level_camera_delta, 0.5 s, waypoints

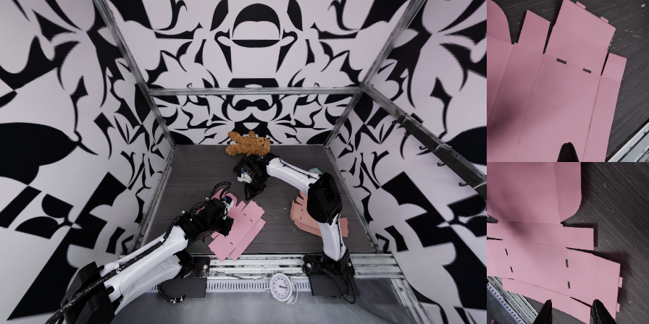R 35 700 331, -33 91 -27, 66 42 62, 34. L -53 711 207, 50 83 26, 83 -37 -42, 0. Camera 802, 0 78 62, 100 0 0

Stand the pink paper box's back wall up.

R495496496498495507501 L501494499497499498500
